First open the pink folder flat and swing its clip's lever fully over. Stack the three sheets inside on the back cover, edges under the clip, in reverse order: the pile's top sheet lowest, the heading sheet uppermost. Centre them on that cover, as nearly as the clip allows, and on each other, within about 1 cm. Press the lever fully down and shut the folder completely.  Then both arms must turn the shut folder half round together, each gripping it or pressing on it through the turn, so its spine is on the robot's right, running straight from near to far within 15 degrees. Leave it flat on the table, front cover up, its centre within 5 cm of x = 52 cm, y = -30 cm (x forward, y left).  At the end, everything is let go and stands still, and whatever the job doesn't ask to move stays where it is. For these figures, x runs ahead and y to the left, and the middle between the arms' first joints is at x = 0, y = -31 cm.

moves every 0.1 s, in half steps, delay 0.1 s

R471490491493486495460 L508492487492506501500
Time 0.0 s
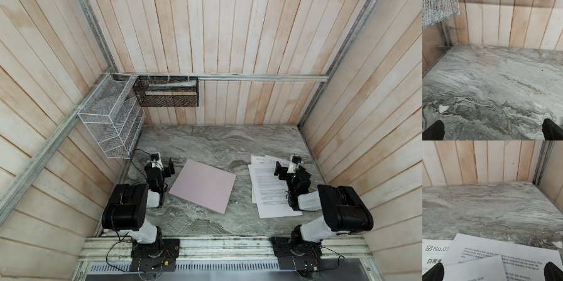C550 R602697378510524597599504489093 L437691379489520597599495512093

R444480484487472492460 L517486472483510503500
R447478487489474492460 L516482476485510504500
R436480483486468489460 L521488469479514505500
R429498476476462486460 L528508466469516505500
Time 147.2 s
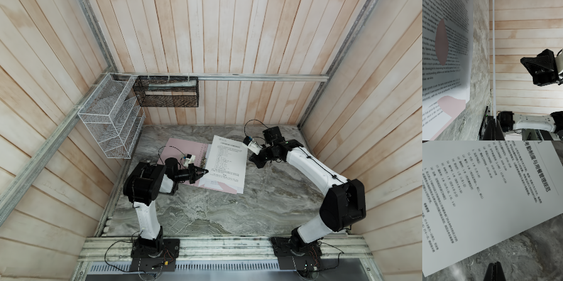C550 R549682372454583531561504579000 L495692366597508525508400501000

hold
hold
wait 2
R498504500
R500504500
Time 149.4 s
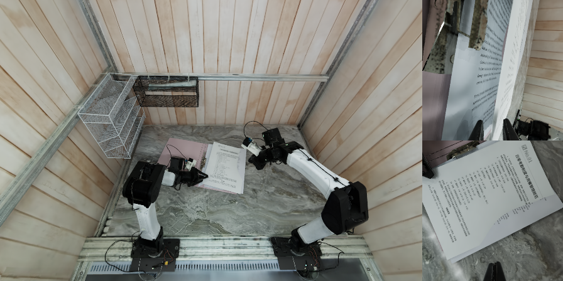C550 R548682370454583532562505578000 L494710366588541522540409511019

L478490486494502521500
L460482487499502518500
L448482483500502512500
L450488482499502506500
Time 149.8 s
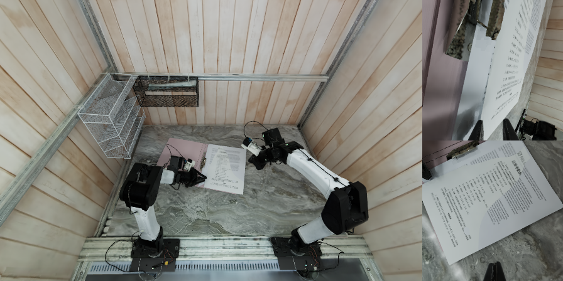C550 R548682370453583532562505578000 L491710365585549521547413514019

L467478476
L489466472500506500500
L496454475500506498500
L497456479501506496500
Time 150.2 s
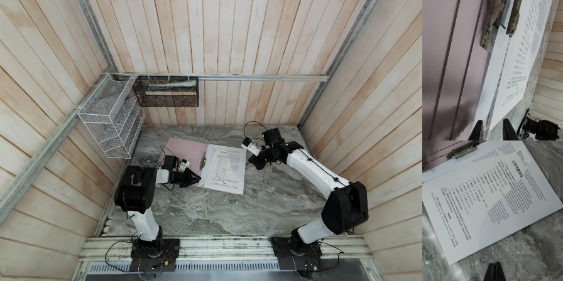C550 R548682370453583532562505578000 L484708363583552522550414515019

L497464479
L499466480499504496500
L501462482501504496500
L500458486501504496500
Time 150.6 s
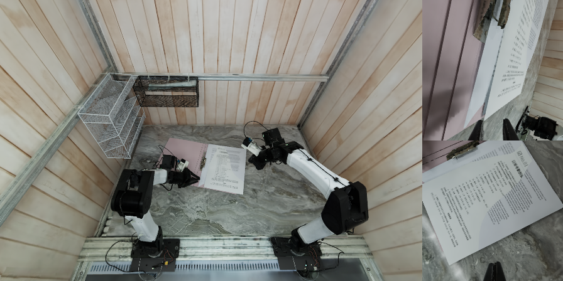C550 R548682370453583532562505578000 L483706362583552521550415515019

L500464486501504496500
L502472488499504496500
L504474488499504494500
L506476491501504494500
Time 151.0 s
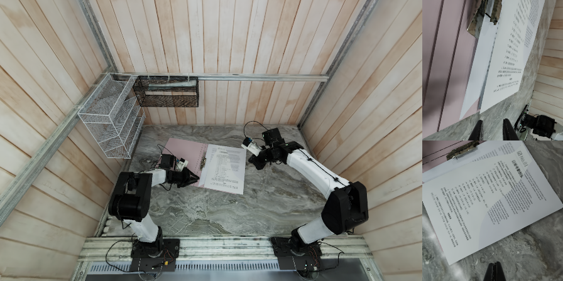C550 R548682370453583532562505578000 L483704361582553521551415515019

L505476493501504494500
L505474495503504494500
L505474495503504494500
L505478497503502494500
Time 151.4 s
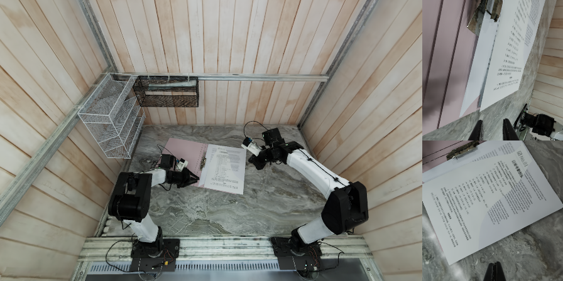C550 R548682370453583532562505578000 L483703360583552520550415515019

L505486497
L503494496
hold
hold
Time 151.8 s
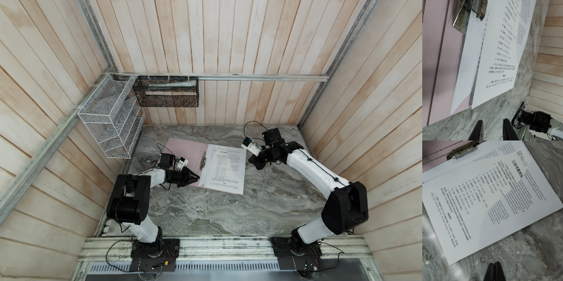C550 R548682370453583532562505578000 L483700360584550520549414513019

hold
hold
R505514507497494491540 L488484500498486500540
R512528512494488485540 L476466500498470500540
R517542517490482478540 L458458507500458500526
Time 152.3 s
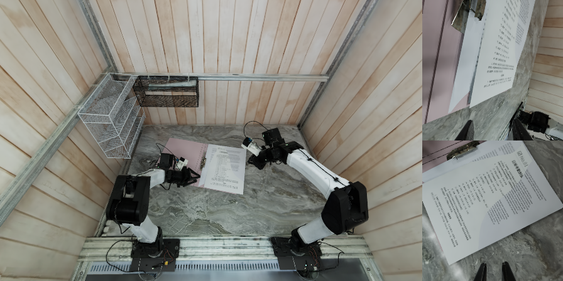C550 R548682370454583531561504579026 L483698360584550522547413514048

R521552520487478471540 L446464519500452502505
R527556519487478469540 L437482534497448504500
R530554515487476469527 L433496539495446505500
R531556511485476469511 L430506541495444505500
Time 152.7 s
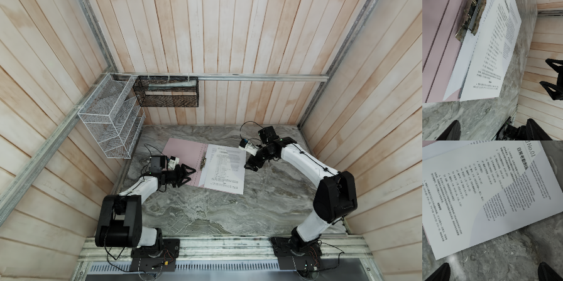C550 R549689373460588523554502584085 L475690360578547540542412523063

R531556511485476467500 L428508545497444506500
R531558507483476467500 L425514548499444504500
R530560503483476467500 L423516550501444504500
R528560501481476466500 L421522548501444504500
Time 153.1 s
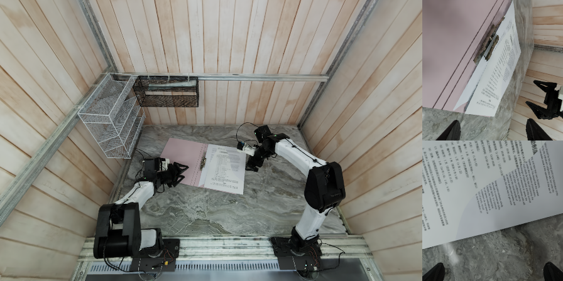C550 R552696376469594515544500590092 L466691365566549556535413535063

R529562499481476466500 L421524546503442505500
R525562498481476466500 L424528542505442505500
R525564494481474466500 L425534538507442505500
R522562490481474466500 L442538533507456505500
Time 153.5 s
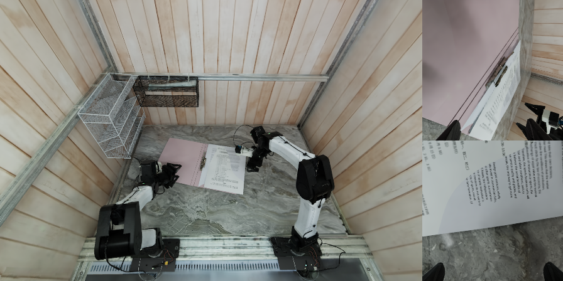C550 R555704378480598508536500593092 L456695368551551569525414545063

R517562485479472466500 L457540529509468506500
R513560484482478473500 L469536525509480508500
R513554484485486479500 L476528520509486508500
R513542482488492486500 L481514519509488508500
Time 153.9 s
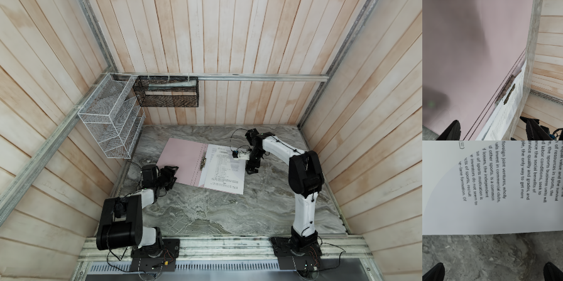C550 R556712379491600501527501596092 L452702369542552574520414548063

R511536484492494488500 L483514517509490506500
R509540481489494490500 L484520513507490505500
R510542479489494490500 L484526510505492505500
R509540481489494490500 L484524510505492505500
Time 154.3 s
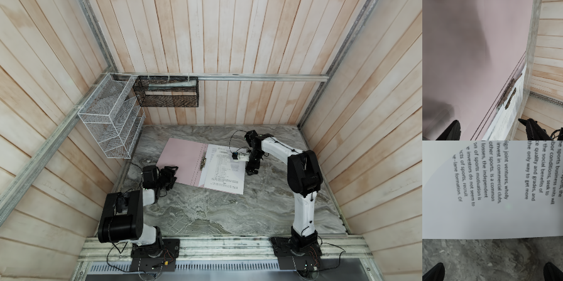C550 R557714379492600502526500597092 L452704370541550576519414547063

R510538479488494490500 L484516510505492507500
R508540479488494490500 L486516510505492507500
R508540479487496492500 L487518508505492507500
R508540477487496492500 L487522508505492507500
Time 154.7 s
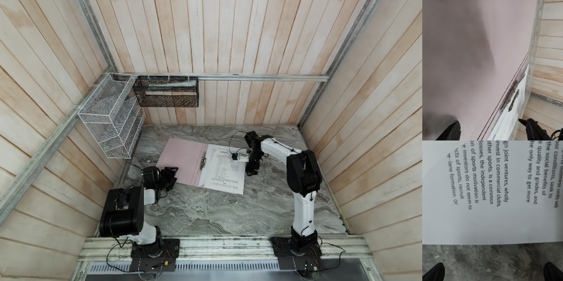C550 R557716380493600502525500597092 L452706370541550576519413546063

R508534477487496492500 L487518506503492505500
R508530477487496492500 L488518502501492504500
R508528479487496492500 L488518500499492506500
R508528477487496492500 L488518500497492506500
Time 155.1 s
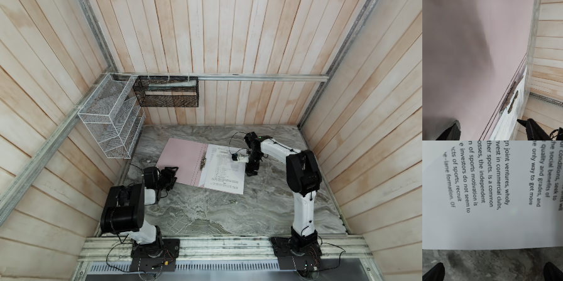C550 R557717380492600503525499597092 L452706371541548578520412544063

R508528477487496492500 L486518500497492506500
R508524477487496492500 L488518498497494506500
R507514483491496492500 L490518496495494503500
R507510485493496495500 L493518495495496503500
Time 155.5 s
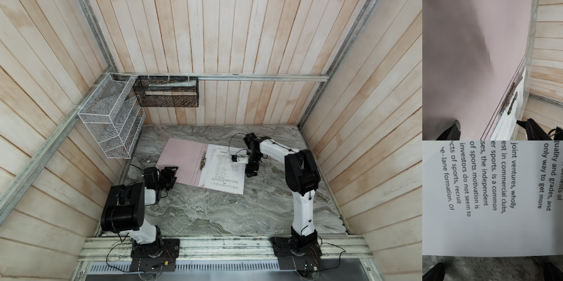C550 R557719379493600501525501597092 L451706372540547579520412542063

R505510485493498495500 L493518495493496503500
R506510487493498495500 L495518493491496503500
R506510489494500497500 L495518491492496501500
R506510491494500497500 L495518491492496501500
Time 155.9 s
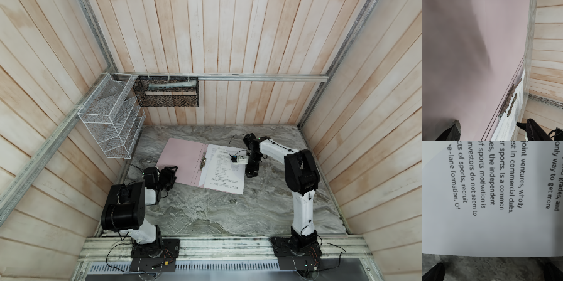C550 R557719378494600500524502597092 L451706372539546580520411541063

R505510493 L495516491492498501500
R505508493 L495516491492498501500
R503508492 L495516491492498501500
R503508492 L495516491492498501500
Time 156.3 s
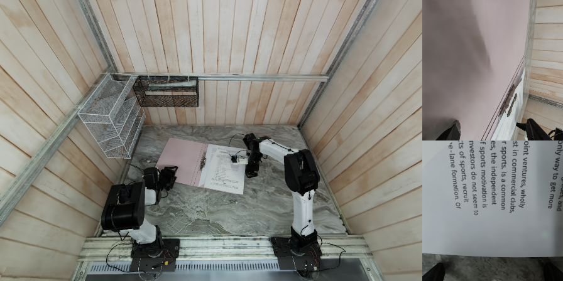C550 R557719378495600499524502597092 L451706372539546580520411541063

R503508494 L495516491492498501500
R503508494 L495516491492498501500
R503508494 L495516491492498501500
R503508494 L495516491492498501500
R503508494 L495516491492498501500
R503508494 L495516491492498501500
R503508494 L495516491492498501500
R494508497 L495516491492498501500
R486508498 L495516491492498501500
R478508500 L495516491492498501500
R469508503 L495516491492498501500
R463508504 L495516491492498501500
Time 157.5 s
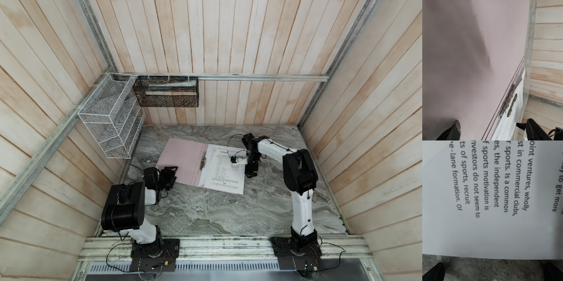C550 R557719378499600498523502597092 L451706372539546580520411541063

R456508507499502506500 L495516491492498501500
R452508506501502508500 L497516491492498501500
R450508508500504510500 L495516491492498501500
R450508508500504510500 L495516491492498501500
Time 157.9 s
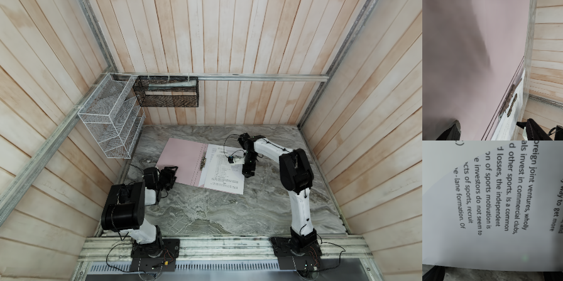C550 R554719378501600497522502598092 L451706372539546580520411541063

R452508508500504512500 L495516491492498501500
R454508507500504512500 L495516491492498501500
R456508507500504512500 L495516491492498501500
R456508509500504512500 L495516491492498501500
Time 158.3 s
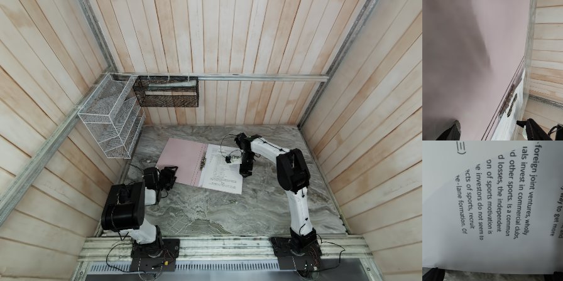C550 R551719379502600497522502598092 L451706372539546580520411541063

R454508508500504512500 L497516491492498501500
R458508507500504514500 L495516491492498501500
R465508504500504514500 L495516491492498501500
R469508503500504514500 L495516491492498501500
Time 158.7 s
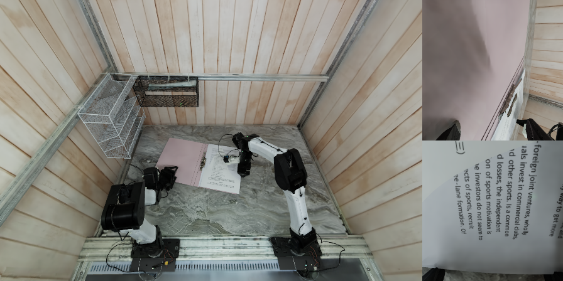C550 R548719379503600497522502597092 L451706372539546580520411541063

R471508505500502514500 L495516491492498501500
R471508505500502514500 L495516491492498501500
R469508505502502514500 L495516491492498501500
R469508505502502514500 L495516491492498501500
R471508503500502514500 L495516491492498501500
R471508503500502514500 L497516491492498501500
R471508503500502514500 L495516491492498501500
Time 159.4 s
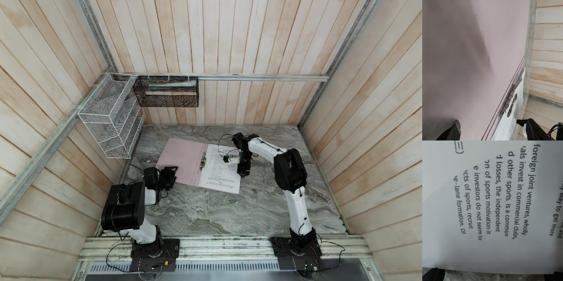C550 R548719379502600497523502597092 L451706372539546580520411541063

R471508503500502514500 L495516491492498501500
R473508504500500512500 L497516491492498501500
R473508504500500512500 L497516491492498501500
R473508504500500512500 L495516491492498501500
R473508504500500512500 L495516491492498501500
R473508504500502512500 L495516491492498501500
R473508504500502512500 L497516491492498501500
R469508503500500512500 L495516491492498501500
R467506505500500512500 L495516491492498501500
R465506504500500512500 L495516491492498501500
R467506505500500512500 L497516491492498501500
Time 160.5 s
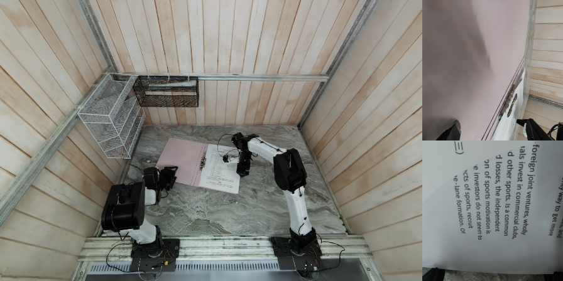C550 R547719380502600497523502597092 L451706372539546580520411541063

R473506504500502512500 L497516491492498501500
R475506502500502510500 L495516491492498501500
R477506502500500510500 L495516491492498501500
R477506502500500510500 L495516491492498501500
R477506502500500510500 L495516491492498501500
R477506502500500510500 L497516491492498501500
R477506502500502510500 L495516491492498501500
R477506502500502510500 L495516491492498501500
R477506502500500510500 L495516491492498501500
R477506502500500510500 L497516491492498501500
R477506502500500510500 L497516491492498501500
R477506502500500510500 L495516491492498501500
R477506502500500510500 L497516491492498501500
R471504503500500510500 L497516491492498501500
R467504505500502510500 L495516491492498501500
R467504505500502510500 L495516491492498501500
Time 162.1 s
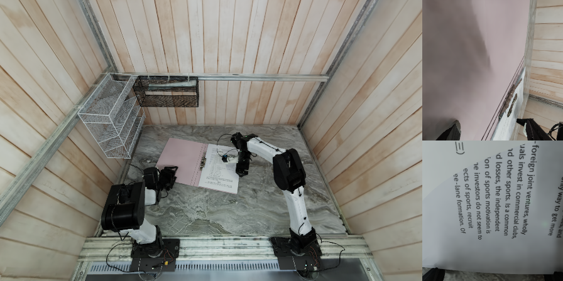C550 R546719380501600497523502597092 L451706372539546580520411541063

R473504504498502510500 L495516491492498501500
R473504504500500510500 L497516491492498501500
R475504504500498510500 L497516491492498501500
R475504504500498510500 L495516491492498501500
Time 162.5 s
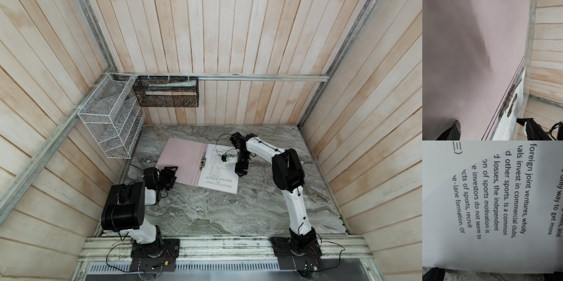C550 R545719380501600497525503597092 L451706372539546580520411541063

R475504504500498510500 L495516491492498501500
R475504504500498510500 L497516491492498501500
R475504504502498511500 L495516491492498501500
R475504504502498511500 L495516491492498501500
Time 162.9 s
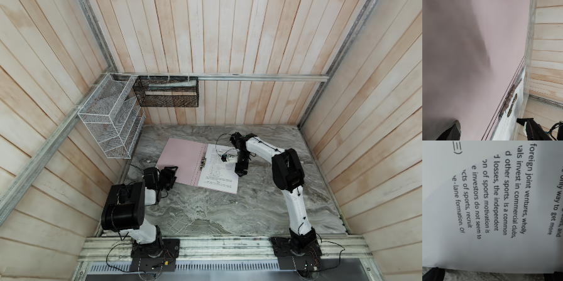C550 R545719380501600497525503597092 L451706372539546580520411541063

R475504504502498511500 L495516491492498501500
R475504504502498511500 L495516491492498501500
R475504504502498511500 L497516491492498501500
R475504504502498511500 L497516491492498501500
R475504504502498511500 L495516491492498501500
R475504504502498511500 L495516491492498501500
R475504504502498511500 L495516491492498501500
R475504504502498511500 L497516491492498501500
R475504504500498510500 L497516491492498501500
R475504504502498511500 L495516491492498501500
R494496499502498511500 L495516491492498501500
R515488494502498511500 L497516491492498501500
R517458495500498510500 L497516491492498501500
R519428495499500508500 L495516491492498501500
R519408497 L495516491492498501500
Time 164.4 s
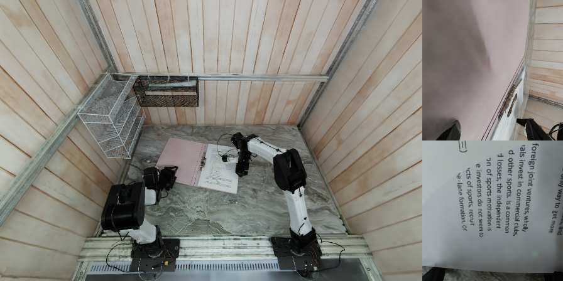C550 R545719379498600497523503597092 L451706372539546580520411541063

R518392501 L497516491492498501500
R508392512502514512494 L497516491492498501500
R502396514499526520494 L497516491492498501500
R493406519495536528488 L497516491492498501500
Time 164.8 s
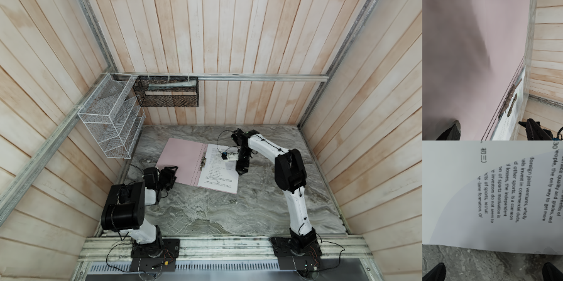C550 R543712379494600493523508597089 L451706372539546580520411541063

R486422522493544529488 L497516491492498501500
R480442521489548531488 L497516491492498501500
R474456520485548532488 L495516491492498501500
R470458523485548532488 L497516491492498501500
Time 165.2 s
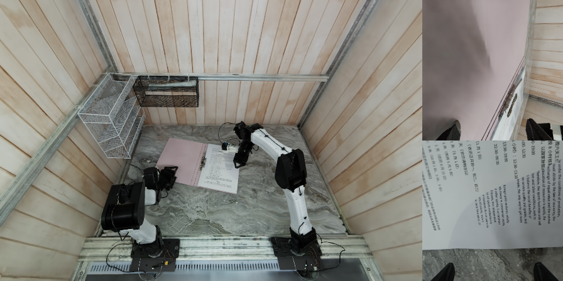C550 R538705382479597492537516591071 L451706372539546580520411541063

R469454529486550534488 L497516491492498501500
R466450535488550535488 L495516491492498501500
R465450539490550535488 L497516491492498501500
R462452544492552537488 L497516491492498501500
